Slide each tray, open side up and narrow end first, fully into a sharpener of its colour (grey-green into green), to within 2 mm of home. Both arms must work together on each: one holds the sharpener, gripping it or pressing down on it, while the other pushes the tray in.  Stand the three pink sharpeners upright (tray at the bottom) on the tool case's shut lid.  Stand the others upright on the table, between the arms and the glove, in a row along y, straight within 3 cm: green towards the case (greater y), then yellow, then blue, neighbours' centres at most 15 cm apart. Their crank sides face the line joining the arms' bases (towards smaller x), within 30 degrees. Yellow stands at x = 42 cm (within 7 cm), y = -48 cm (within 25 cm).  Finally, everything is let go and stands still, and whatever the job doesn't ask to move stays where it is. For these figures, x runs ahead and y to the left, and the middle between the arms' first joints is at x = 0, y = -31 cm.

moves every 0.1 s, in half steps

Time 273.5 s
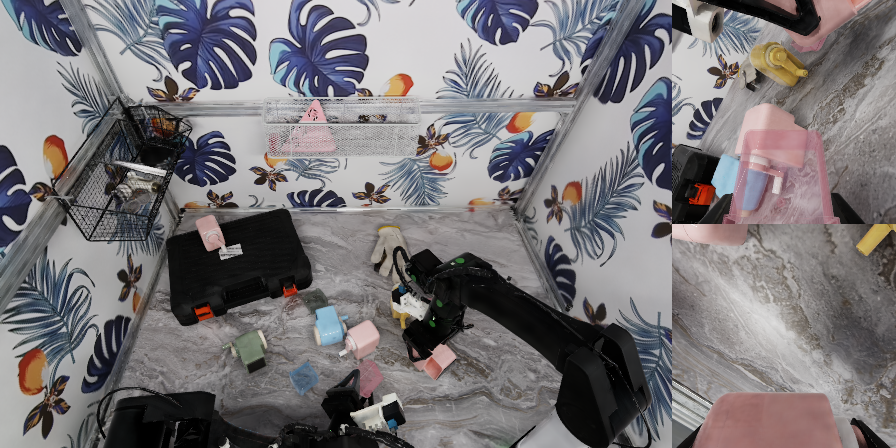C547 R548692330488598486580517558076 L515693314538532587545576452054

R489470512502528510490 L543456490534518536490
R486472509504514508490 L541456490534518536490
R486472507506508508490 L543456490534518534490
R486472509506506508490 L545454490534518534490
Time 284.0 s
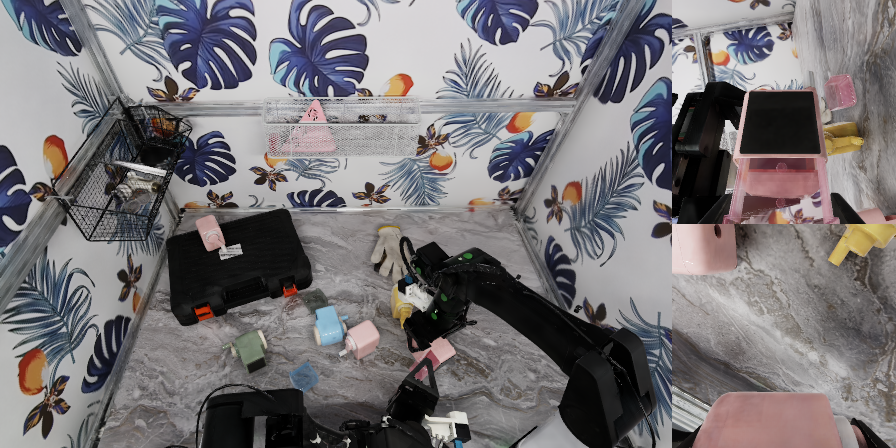C547 R548688333485598491584517551076 L545684318545512588481598497054

R492498492 L508498498496508500490
R492498494 L506498496496506500490
R494498496 L506498496
R496500498 L504498496
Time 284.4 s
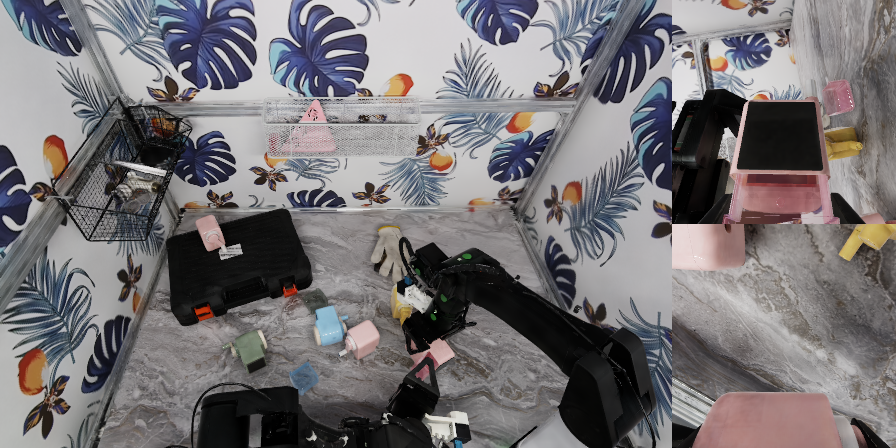C547 R547688331484598488584520550076 L546684318548513587481598495054

hold
R504502508
R504502508
R506502510
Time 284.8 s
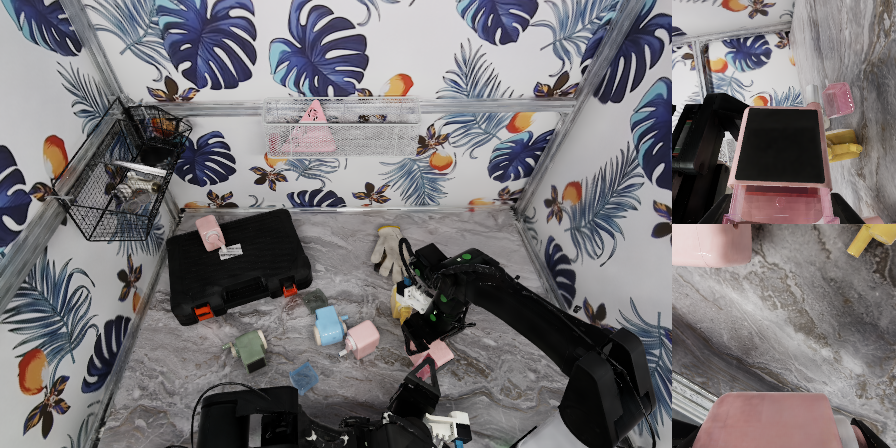C547 R547688331483598487584521549076 L546684318548514587481598495054

R506502510
R506502510 L502502502502500500514
R506502510 L504504506502500500507
R506502510 L504504506502500500528
